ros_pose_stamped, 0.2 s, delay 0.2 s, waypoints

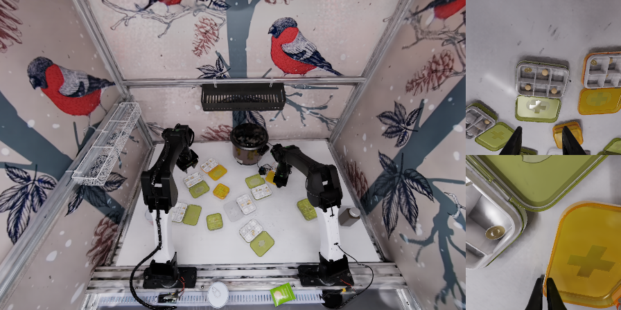R 405 -189 16, -9 -1 -100, 92 -38 -8, 3. L 446 269 121, 4 -1 -100, 65 -76 3, 36. Camera -118 50 887, 65 0 -76, -1 -100 -1
right_pose: {position: {x: 0.4054, y: -0.1891, z: 0.0159}, orientation: {x: -0.829, y: -0.558, z: 0.040, w: 0.021}}
right_gripper: {position: 0.0032}
left_pose: {position: {x: 0.4458, y: 0.2691, z: 0.1207}, orientation: {x: 0.938, y: 0.345, z: 0.016, w: 0.012}}
left_gripper: {position: 0.0363}

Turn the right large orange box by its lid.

right_pose: {position: {x: 0.3855, y: -0.1769, z: 0.0399}, orientation: {x: -0.960, y: -0.280, z: 0.010, w: 0.027}}
right_gripper: {position: 0.0009}
left_pose: {position: {x: 0.4458, y: 0.2689, z: 0.1208}, orientation: {x: 0.938, y: 0.347, z: 0.012, w: 0.008}}
left_gripper: {position: 0.0356}
